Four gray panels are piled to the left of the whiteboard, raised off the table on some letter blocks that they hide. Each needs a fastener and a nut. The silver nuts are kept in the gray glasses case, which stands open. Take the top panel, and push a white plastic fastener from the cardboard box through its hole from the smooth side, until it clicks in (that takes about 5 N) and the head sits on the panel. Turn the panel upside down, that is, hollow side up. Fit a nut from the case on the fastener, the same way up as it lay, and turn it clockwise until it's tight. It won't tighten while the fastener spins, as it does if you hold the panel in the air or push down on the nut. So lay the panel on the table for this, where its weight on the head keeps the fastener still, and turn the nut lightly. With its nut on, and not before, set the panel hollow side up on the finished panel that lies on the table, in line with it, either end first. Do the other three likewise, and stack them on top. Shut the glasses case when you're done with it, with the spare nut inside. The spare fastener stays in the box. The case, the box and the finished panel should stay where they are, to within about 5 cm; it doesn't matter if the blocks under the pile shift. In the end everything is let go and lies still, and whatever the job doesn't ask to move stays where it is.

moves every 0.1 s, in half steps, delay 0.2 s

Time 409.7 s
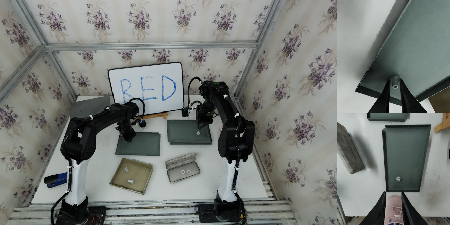C549 R536683380479598498496501600028 L441715376495600500551502414016

L501506493491606499500
L501506493491584499500
L501506491493554499500
L501506491493532499500
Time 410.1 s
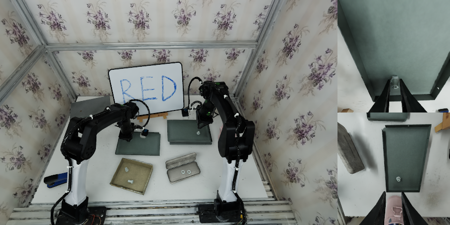C549 R536683380479598498496501600028 L441715377495600501492500400016

L502506490493518499500
L502506490494510501500
L502506490496506500500
L501506491496504500500
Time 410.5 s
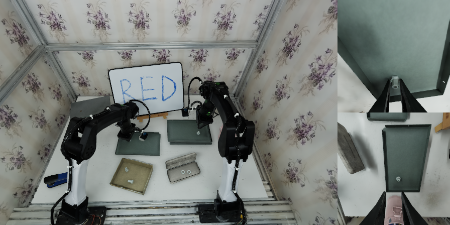C549 R536683380479598498496501600028 L441715377495600501475499403016

L501506491
L501506491
L501506491
L501504491
